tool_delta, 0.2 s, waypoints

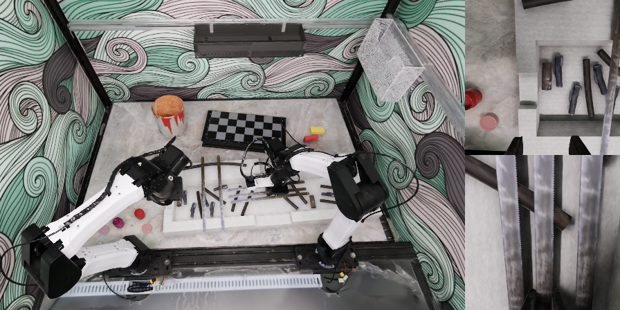R 145 892 423, -23 97 -6, -12 3 99, 11. L -191 762 356, -2 96 28, 100 0 8, 36. Camera 918, 1 83 55, 100 -1 0

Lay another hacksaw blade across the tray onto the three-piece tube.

R502503493499501500491 L500500500500500500501
